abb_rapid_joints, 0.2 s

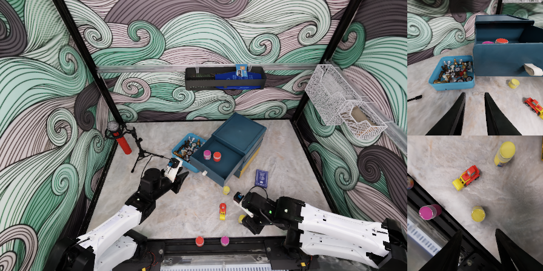R joints 62 53 34 -53 5 16, 101 -141 81, 23 25 -94, 72 -69 0, 56. L joints -24 57 19 17 15 6, 279 127 157, 72 -61 -34, -65 -76 -1, 32. Camera -130 38 871, 65 0 -76, -2 -100 -1
T_ROB_R: MoveAbsJ [62.2,52.9,34.2,-52.6,5.0,15.6], vmax, fine, tool0;
T_ROB_R: g_MoveTo 56.5;
T_ROB_L: MoveAbsJ [-24.4,57.4,19.0,17.4,14.7,5.6], vmax, fine, tool0;
T_ROB_L: g_MoveTo 32.1;

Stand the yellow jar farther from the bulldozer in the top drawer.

T_ROB_R: MoveAbsJ [61.9,54.0,33.8,-51.5,4.8,15.3], vmax, fine, tool0;
T_ROB_R: g_MoveTo 57.0;
T_ROB_L: g_MoveTo 32.5;
